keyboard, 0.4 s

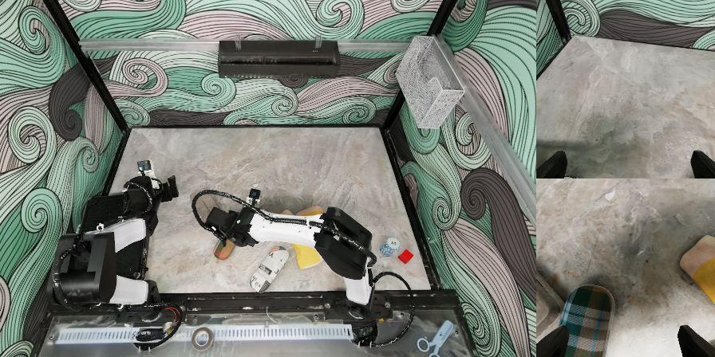R -53 848 406, 6 81 59, 97 9 -22, 86. L -367 819 544, -13 45 88, 99 -5 17, 93. Camera 933, 0 83 56, 100 -1 0

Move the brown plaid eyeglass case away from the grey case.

R> a81 s41 k8 e5 j1 x5
